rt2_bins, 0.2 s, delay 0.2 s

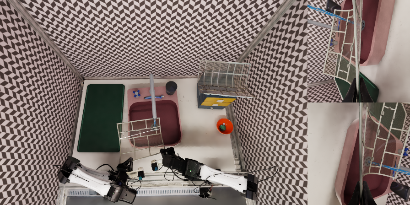R 143 -19 180, 45 49 -75, 74 27 62, 2. L 98 165 160, 81 -31 -50, -57 -20 -80, 5. Camera 89 27 1150, 35 0 -94, -1 -100 0

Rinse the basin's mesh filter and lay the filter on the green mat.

0 129 128 128 128 128 128 255 129 128 128 128 128 128 255
